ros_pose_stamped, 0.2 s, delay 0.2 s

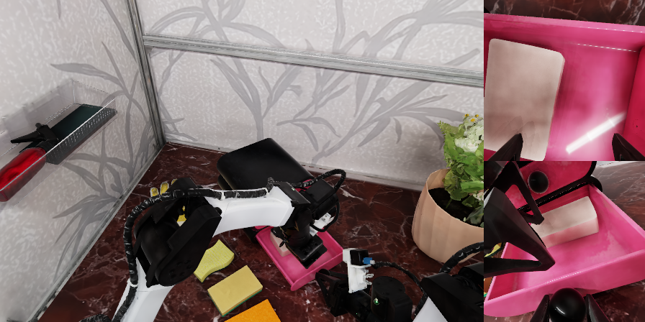R 324 -61 34, 64 69 -34, 59 -72 -36, 31. L 370 10 62, 28 -13 -95, -60 -79 -7, 77. Camera -110 29 760, 72 20 -66, 27 -96 0
right_pose: {position: {x: 0.3243, y: -0.0611, z: 0.0342}, orientation: {x: -0.800, y: -0.176, z: -0.471, w: 0.328}}
right_gripper: {position: 0.0306}
left_pose: {position: {x: 0.3696, y: 0.0104, z: 0.0621}, orientation: {x: 0.934, y: -0.321, z: 0.158, w: 0.016}}
left_gripper: {position: 0.0770}

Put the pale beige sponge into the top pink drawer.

right_pose: {position: {x: 0.3245, y: -0.0608, z: 0.0343}, orientation: {x: -0.800, y: -0.176, z: -0.471, w: 0.328}}
right_gripper: {position: 0.0000}
left_pose: {position: {x: 0.3721, y: -0.0004, z: 0.1020}, orientation: {x: 0.912, y: -0.369, z: 0.166, w: 0.068}}
left_gripper: {position: 0.0883}
